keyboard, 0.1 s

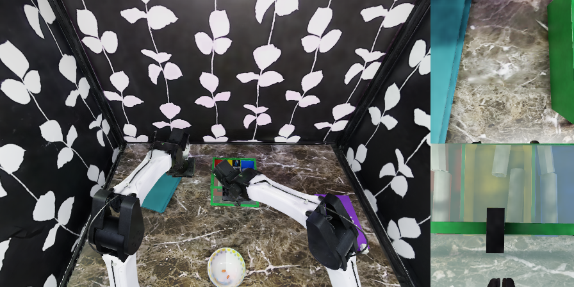R 70 744 451, 4 88 47, 100 -2 -5, 5. L -123 697 515, 13 92 36, 99 -10 -11, 34. Camera 836, -1 72 70, 100 1 0

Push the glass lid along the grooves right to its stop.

R> f7 x1
